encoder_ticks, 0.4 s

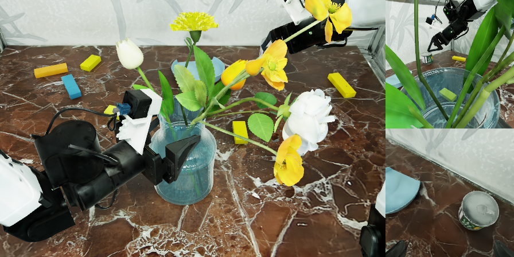R joints -3 118 87 -10 -26 -23, 553 -265 122, 69 39 -61, 51 -86 2, 96. L joints -58 87 14 73 -12 2, 214 1 163, 65 -76 -2, -76 -65 -2, 79. Camera -187 -5 562, 71 -4 -71, -5 -100 0
2013,3396,3033,1930,1754,1788,96,1385,3037,2202,2881,1915,2068,79

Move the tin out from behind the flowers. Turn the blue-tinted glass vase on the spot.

2251,3349,3040,1679,2066,2077,65,1595,3066,2228,2878,2484,2058,63
